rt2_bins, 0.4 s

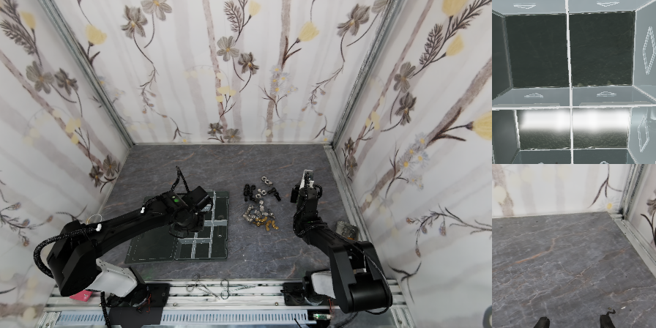R 372 -316 148, 93 -22 -29, -22 -97 6, 30. L 217 127 91, 19 0 -98, 0 -100 0, 20. Camera -130 -74 887, 64 0 -77, -1 -100 0

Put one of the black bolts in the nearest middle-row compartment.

0 131 143 125 123 181 139 172 132 164 147 129 123 135 201
